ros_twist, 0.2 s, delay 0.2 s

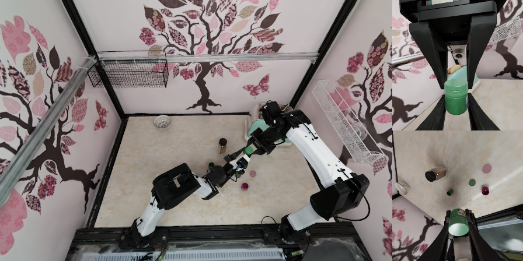R 292 -167 248, 14 35 -93, -72 -60 -34, 34. L 296 -153 213, 62 -74 25, -64 -67 -38, 32. Camera -125 74 890, 64 -1 -77, -2 -100 -1

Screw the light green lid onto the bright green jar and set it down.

right_twist: {linear: {x: -0.004, y: -0.003, z: 0.000}, angular: {x: -0.04, y: -0.04, z: 0.14}}
right_gripper: {position: 0.020}
left_twist: {linear: {x: -0.001, y: -0.004, z: 0.002}, angular: {x: 0.00, y: -0.01, z: 0.01}}
left_gripper: {position: 0.020}
